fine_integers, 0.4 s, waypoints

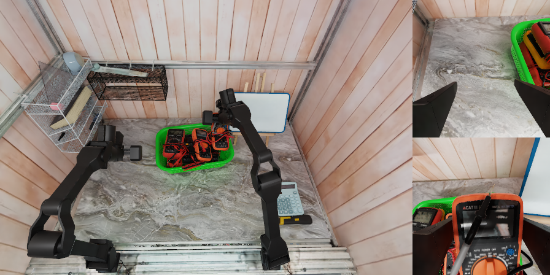R 541 -126 214, 59 24 -77, 11 -97 -22, 76. L 388 287 184, 61 1 -80, 0 -100 -1, 85. Camera -116 -59 907, 63 -1 -78, -1 -100 0
54100,-12635,21363,-27476,-507,-9138,7637,38790,28652,18380,-29657,102,-10002,8548

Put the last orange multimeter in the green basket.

54485,-12201,17734,-27590,-693,-8460,3594,38795,28668,18387,-29647,108,-10007,8563
